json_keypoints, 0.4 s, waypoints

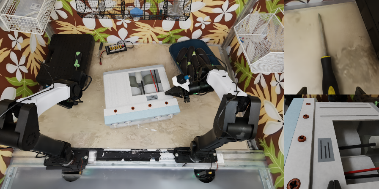R 245 -171 180, -2 93 -37, 100 3 3, 0. L 282 348 69, 25 60 -76, 96 -27 10, 55. Camera -113 -36 834, 48 -2 -88, -2 -100 1
{"right": {"points": [247.0, -282.4, 224.5, 235.0, -171.2, 180.0, 255.0, -170.6, 180.5]}, "left": {"points": [252.0, 276.6, 160.2, 317.5, 338.0, 72.3, 245.9, 358.6, 65.2]}}

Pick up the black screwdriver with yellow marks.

{"right": {"points": [243.9, -283.7, 214.5, 228.5, -175.9, 163.0, 248.5, -175.0, 162.9]}, "left": {"points": [262.9, 304.6, 188.2, 303.3, 308.0, 69.1, 265.5, 372.1, 82.1]}}
